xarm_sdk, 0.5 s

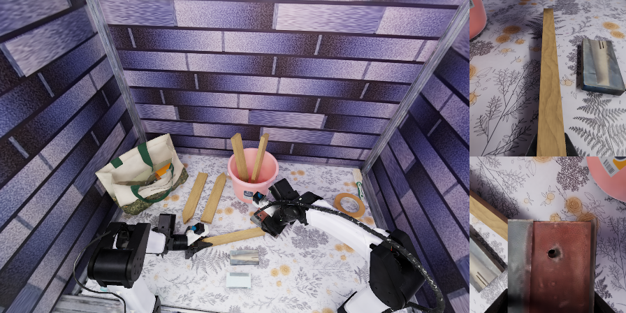R 299 -85 111, 26 30 -92, 77 -64 0, 62. L 261 145 28, 19 -88 -42, -98 -21 0, 18. Camera -115 51 885, 70 -1 -71, -1 -100 1
right.set_servo_cartesian([299.2, -85.1, 111.0, 179.8, -23.4, 50.1])
right.set_gripper_position(565)
left.set_servo_cartesian([261.1, 145.4, 28.1, -179.8, -64.9, -77.9])
left.set_gripper_position(162)

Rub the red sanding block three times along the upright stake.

right.set_servo_cartesian([287.6, -85.2, 109.7, 180.0, -23.3, 53.0])
right.set_gripper_position(390)
left.set_servo_cartesian([259.2, 146.4, 25.3, -181.3, -63.9, -76.4])
left.set_gripper_position(0)
